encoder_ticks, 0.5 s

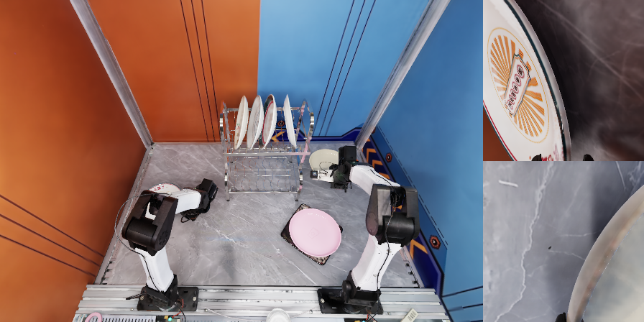R joints -5 112 77 -28 1 -89, 460 -351 69, 45 -7 -89, 88 -11 46, 4. L joints -18 107 55 -34 -47 6, 329 329 36, 27 69 -67, -27 -62 -74, 26. Camera -114 35 889, 64 3 -77, 1 -100 -2
1987,3319,2922,1724,2056,1039,4,1848,3264,2669,1658,1510,2121,26

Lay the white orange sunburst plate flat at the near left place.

1987,3319,2922,1724,2056,1039,0,1881,3284,2649,1758,1515,2178,27
